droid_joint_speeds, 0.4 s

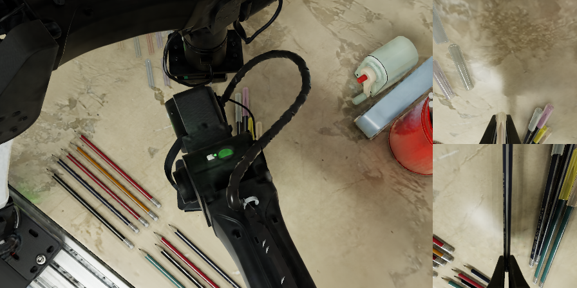R joints 59 126 102 -60 1 17, 233 79 47, 5 8 -100, 66 -75 -3, 6. L joints -16 118 88 -62 4 -57, 359 190 40, -7 -5 -100, 66 -75 -1, 9. Camera 150 14 756, 19 14 -97, 61 -79 0

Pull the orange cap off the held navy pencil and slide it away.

[0.03, -0.06, -0.08, 0.02, 0.01, -0.05, 1.00, 0.22, 0.21, 0.35, -0.16, 0.00, 0.20, 1.00]
